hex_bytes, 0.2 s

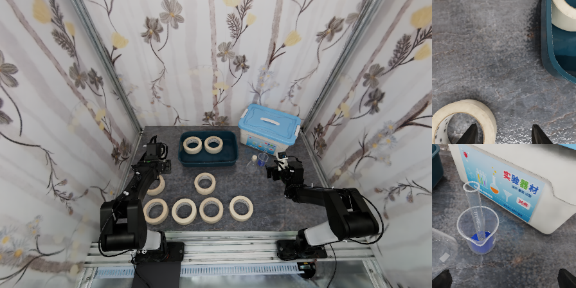R 325 805 516, -13 46 88, 98 -8 19, 95. L -265 773 481, -6 84 54, 100 1 9, 48. Camera 903, 0 77 63, 100 0 0

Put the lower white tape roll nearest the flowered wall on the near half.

800800800800800800000924A728CA76A8288F36B8
